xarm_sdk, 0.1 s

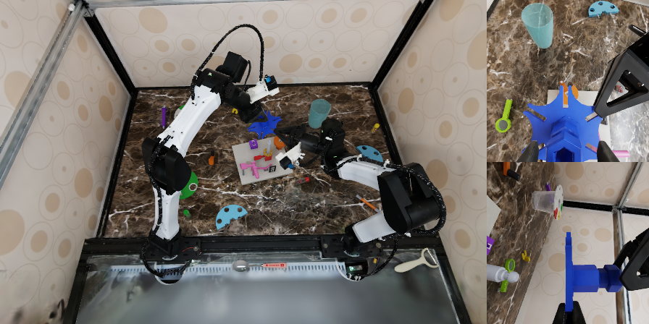R 349 -69 197, 51 85 -17, 0 20 98, 6. L 388 -13 253, 13 -65 -75, -97 -24 4, 49. Camera -150 43 923, 47 1 -88, -2 -100 -2
right.set_servo_cartesian([348.6, -68.7, 196.9, 99.9, 5.5, 150.0])
right.set_gripper_position(55)
left.set_servo_cartesian([387.9, -12.6, 253.1, 176.8, -41.5, -74.1])
left.set_gripper_position(451)

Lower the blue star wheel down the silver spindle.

right.set_servo_cartesian([348.7, -68.7, 196.9, 99.9, 5.6, 149.9])
right.set_gripper_position(0)
left.set_servo_cartesian([391.1, -12.8, 241.4, 176.1, -40.4, -73.0])
left.set_gripper_position(440)
